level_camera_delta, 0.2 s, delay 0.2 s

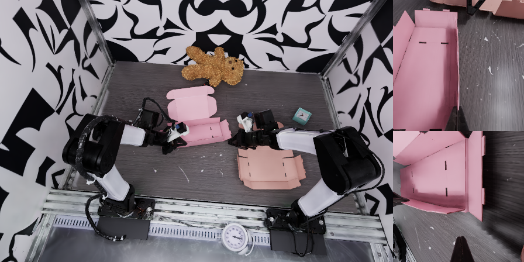R 151 803 398, -67 71 22, 74 66 12, 0. L -47 809 394, 80 59 11, 16 -4 -99, 1. Camera 840, 1 87 49, 100 -1 0

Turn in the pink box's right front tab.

R471509514500501500500 L500500500500500500499
